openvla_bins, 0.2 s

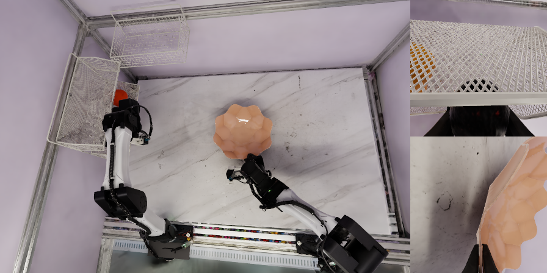R 188 85 909, -8 -48 87, -29 -83 -48, 4. L -367 21 862, -67 31 68, 7 93 -36, 49. Camera 977, -16 -28 -95

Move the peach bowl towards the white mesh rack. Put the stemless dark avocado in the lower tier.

128 128 128 127 128 128 0 126 132 146 122 137 123 17
